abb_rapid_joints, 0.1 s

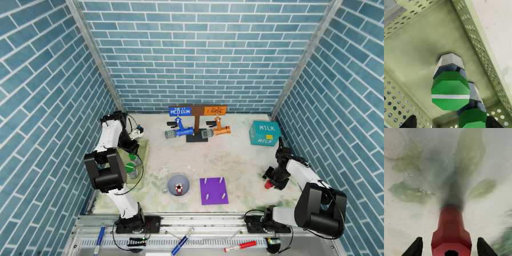R joints -17 76 42 -55 1 26, 186 -363 52, 1 -1 -100, -68 -73 0, 56. L joints 14 104 92 -77 0 45, 329 388 144, 1 -1 -100, -51 -86 0, 68. Camera -128 61 883, 64 -1 -77, 0 -100 1
T_ROB_R: MoveAbsJ [-17.1,76.0,41.9,-55.3,0.5,25.9], vmax, fine, tool0;
T_ROB_R: g_MoveTo 56.3;
T_ROB_L: MoveAbsJ [14.4,104.1,91.7,-76.9,0.5,45.0], vmax, fine, tool0;
T_ROB_L: g_MoveTo 67.5;

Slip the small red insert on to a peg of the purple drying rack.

T_ROB_R: g_MoveTo 16.4;
T_ROB_L: g_MoveTo 67.8;
